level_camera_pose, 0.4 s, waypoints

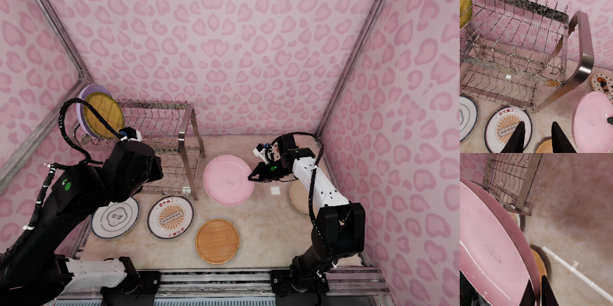R 80 685 445, -73 67 12, 67 66 35, 6. L -231 485 373, 3 57 82, 96 -23 13, 30. Camera 890, -1 77 64, 100 1 0
R520671361427567512567566535006 L442621343503557582596477513030

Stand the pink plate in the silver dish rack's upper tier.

R515661356421558519560566545000 L453630336507567574595474515030
